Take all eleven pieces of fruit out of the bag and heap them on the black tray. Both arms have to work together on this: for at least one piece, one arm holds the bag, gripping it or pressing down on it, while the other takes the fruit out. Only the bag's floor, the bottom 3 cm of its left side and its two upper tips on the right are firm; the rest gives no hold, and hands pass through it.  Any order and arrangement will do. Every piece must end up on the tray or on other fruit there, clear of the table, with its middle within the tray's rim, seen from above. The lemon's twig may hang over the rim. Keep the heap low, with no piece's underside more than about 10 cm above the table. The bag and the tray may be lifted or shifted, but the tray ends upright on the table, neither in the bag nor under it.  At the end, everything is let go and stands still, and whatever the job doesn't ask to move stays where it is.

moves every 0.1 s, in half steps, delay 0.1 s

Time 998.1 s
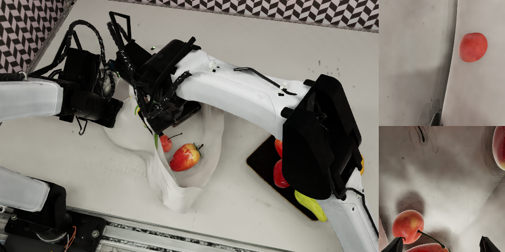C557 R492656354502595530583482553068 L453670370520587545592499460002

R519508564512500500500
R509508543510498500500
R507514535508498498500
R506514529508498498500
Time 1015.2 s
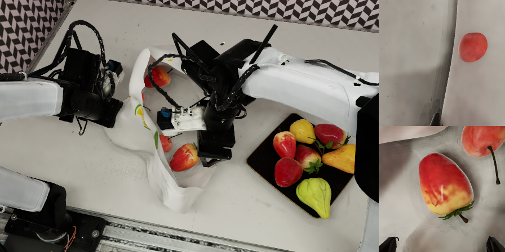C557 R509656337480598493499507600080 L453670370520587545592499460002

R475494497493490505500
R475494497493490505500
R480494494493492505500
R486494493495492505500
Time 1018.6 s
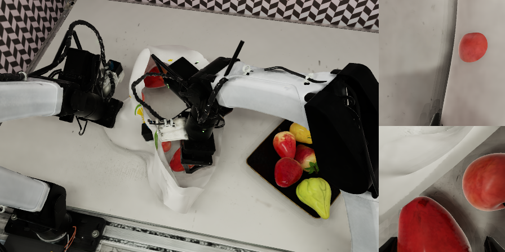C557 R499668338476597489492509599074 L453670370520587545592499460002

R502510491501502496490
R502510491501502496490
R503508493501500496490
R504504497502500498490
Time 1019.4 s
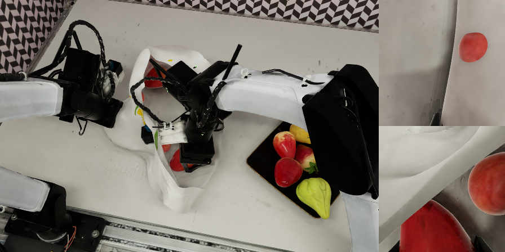C557 R499670337477597490493509599057 L453670370520587545592499460002

R504504499500500498495
R508478498500500498495
R510454500500500498505
R533430491502508498500
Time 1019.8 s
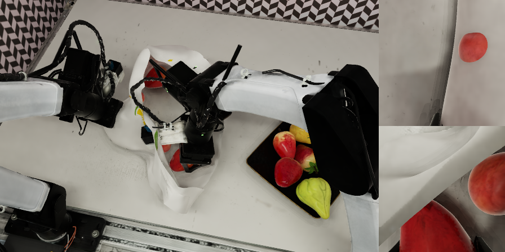C557 R499670337477597490493509599057 L453670370520587545592499460002

R556406483506514499500
R569400480512524500500
R577408478514530499500
R578430482514532497500
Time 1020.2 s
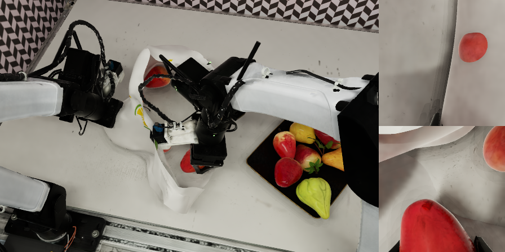C557 R507661332481598494498506600057 L453670370520587545592499460002

R584448489512532500500
R585452495513532504500
R584446502516532509500
R577448519518528517500
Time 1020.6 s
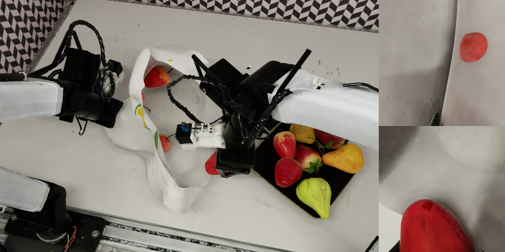C557 R521655328484599501513501599057 L453670370520587545592499460002

R568456533516522521500
R557468540515516522500
R540474535511508522500
R513474522508500519500
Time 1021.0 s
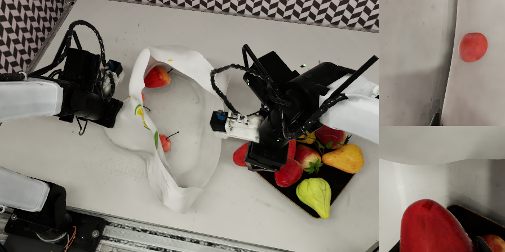C557 R535652330481598510527496596057 L453670370520587545592499460002

R504476520508496519500
R502478518509496516500
R507480517507496517500
R508478519509498516500
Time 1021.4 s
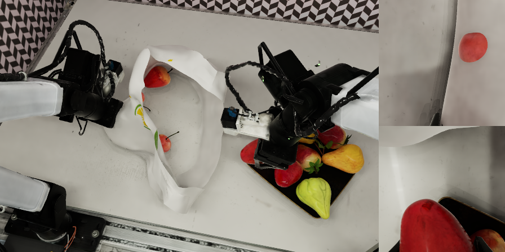C557 R539653332478597510529496596057 L453670370520587545592499460002

R504476520509498516500
R502478518509498515500
R502476518507498515500
R502478518507498515500
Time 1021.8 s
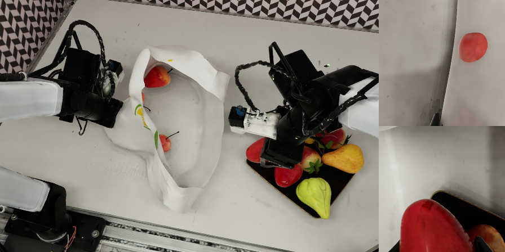C557 R541654333477597512530496595057 L453670370520587545592499460002

R499476515507498515500
R494476511507496513500
R490474510507496513500
R488472511507496513500
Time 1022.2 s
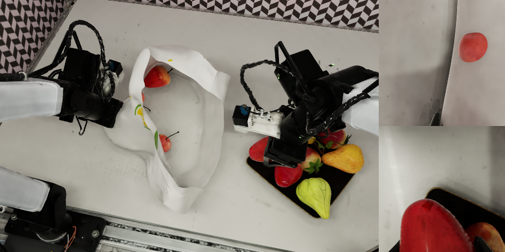C557 R543654334476596512530496595057 L453670370520587545592499460002

R488472511507498513500
R490472512507498513500
R490474512506498511500
R492480510505498507500
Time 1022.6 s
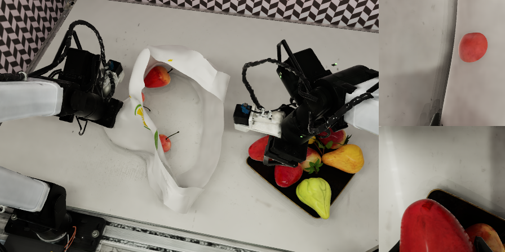C557 R542653334473596512529496596057 L453670370520587545592499460002

R492484510505498505500
R494488509
R497492507
R499496504
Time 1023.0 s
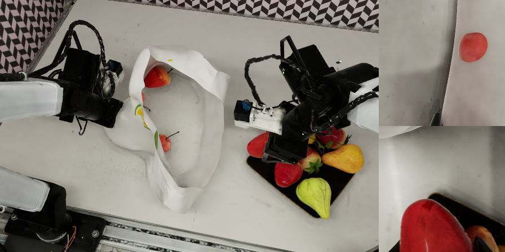C557 R541651335470595514529495596057 L453670370520587545592499460002

hold
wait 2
R504510501505512495500
R507518503511524492500
R508534500510522490500
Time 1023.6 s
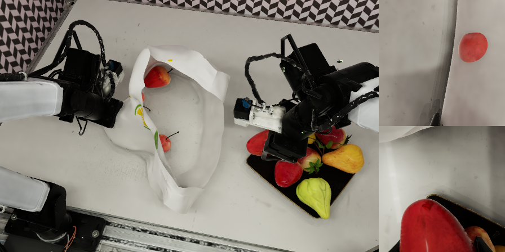C557 R541651336470594516530493595057 L453670370520587545592499460002

R509550496504516491500
R508568498500510492500
R508578498499508494500
R506578499499506494500
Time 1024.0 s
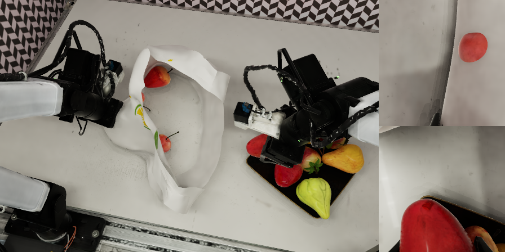C557 R542655336473594522536489592057 L453670370520587545592499460002

R504574497497504495500
R504556499499504494500
R504544499499504494500
R505536497497504495514 L500500500500500500524
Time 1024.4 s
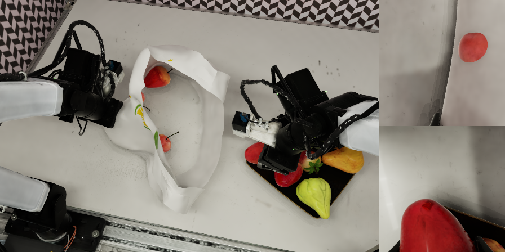C557 R542662337473594523537488592057 L453670370520587545592499460002

R507532493496502493512 L500500500500500500524
R508532488495502493508 L502498500500500498515
R509530484493502493500 L509496502
R509532484492502491500 L509496502
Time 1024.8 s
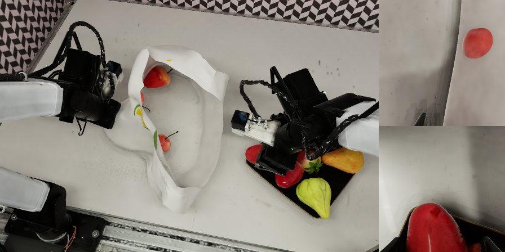C557 R541663338472593525538487592069 L452671370518588545592502460025

R511532482492502491500 L509496502
R511508484493502493500 L507490503
R509476486495502495500 L507484503
R494434489500510502500 L507462503
